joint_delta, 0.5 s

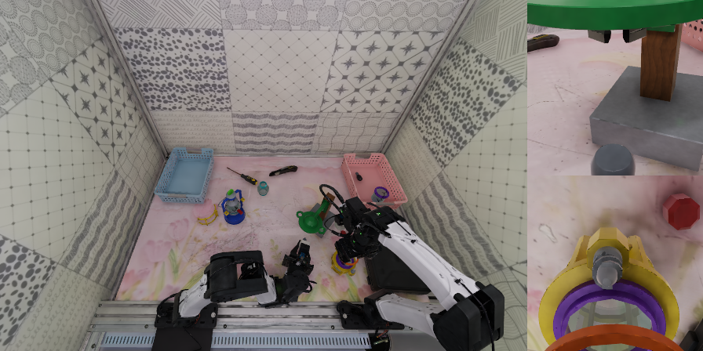R joints 22 69 56 -77 1 4, 164 -239 128, -1 -1 -100, 31 -95 1, 66. L joints -81 123 45 68 -60 -6, 214 -90 81, 93 -34 -11, -34 -94 -5, 22. Camera -112 59 886, 63 0 -77, 1 -100 1

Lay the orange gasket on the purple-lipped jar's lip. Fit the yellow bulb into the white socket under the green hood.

R500500500500500500494 L499506503536497504494
